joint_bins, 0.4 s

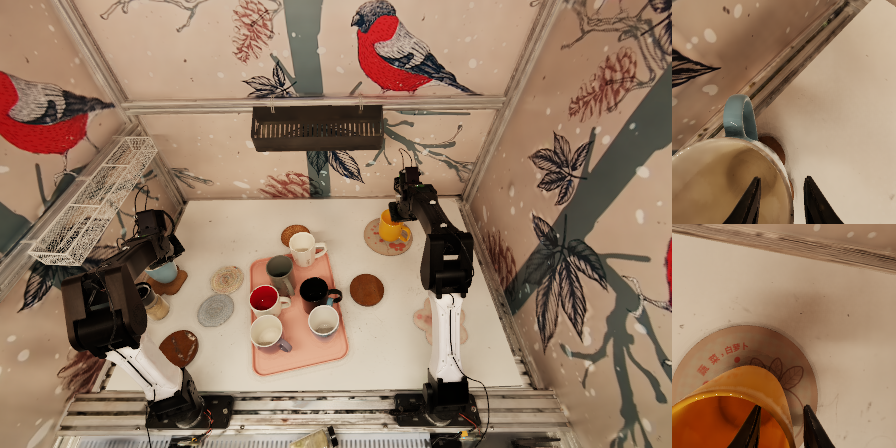R joints 3 135 120 -47 2 -6, 572 -287 88, 46 -2 -89, 11 -99 8, 29. L joints 18 102 68 -21 -13 -20, 415 477 100, 44 39 -81, 66 -75 0, 29. Camera -127 -65 877, 65 1 -76, -1 -100 -1

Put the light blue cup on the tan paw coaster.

128 128 139 108 128 128 81 128 123 135 109 128 130 84
